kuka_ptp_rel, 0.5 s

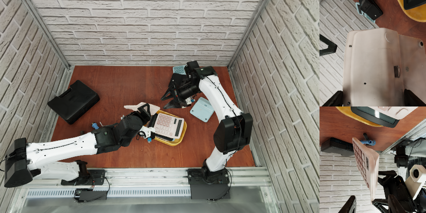R joints 15 98 92 -78 -54 95, 281 -87 253, -16 80 -58, -98 -21 -2, 43. L joints -67 73 50 -7 -45 108, 248 18 247, 89 -30 -36, -6 70 -71, 75. Camera -122 -48 911, 50 -2 -86, -1 -100 2

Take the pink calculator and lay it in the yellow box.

R: PTP_REL {A1 -0.13, A2 0.06, A3 0.18, A4 -0.29, A5 -0.01, A6 -0.21}
R: GRIP(44.3)
L: PTP_REL {A1 0.07, A2 -0.03, A3 0.02, A4 0.07, A5 0.11, A6 0.15}
L: GRIP(60.3)
